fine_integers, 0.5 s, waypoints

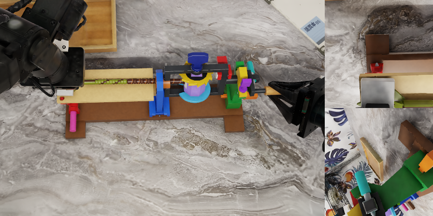R 315 -233 118, 58 70 -42, -60 1 -80, 17. L 327 159 137, 26 -1 -96, 1 -100 1, 21. Camera -4 -6 834, 36 -2 -93, 1 -100 3
31526,-23265,11755,-16696,11157,-1312,1654,32708,15880,13667,31031,117,4147,2132

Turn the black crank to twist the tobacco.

34124,-23044,13555,-16520,10077,-1985,1410,32390,15933,12263,31198,300,3739,0
